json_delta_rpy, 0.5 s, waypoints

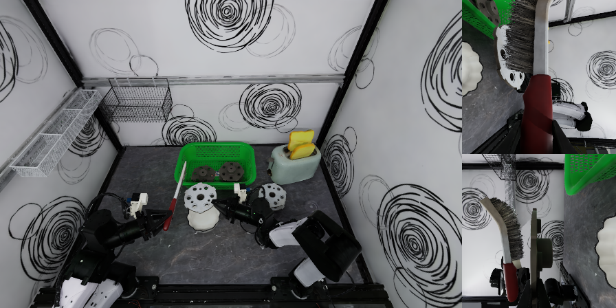R 241 -1 185, 36 93 1, 0 2 -100, 6. L 158 143 247, 49 -86 -14, -6 -20 98, 31. Camera -148 -69 882, 67 1 -74, 0 -100 -1

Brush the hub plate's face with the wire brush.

{"right": {"position": {"x": 14.7, "y": -91.2, "z": -14.8}, "rotation": {"roll": -1.1, "pitch": 1.3, "yaw": -4.5}, "grip": 0.00}, "left": {"position": {"x": 21.8, "y": 64.5, "z": -82.1}, "rotation": {"roll": 32.6, "pitch": -6.1, "yaw": 15.3}, "grip": 0.00}}
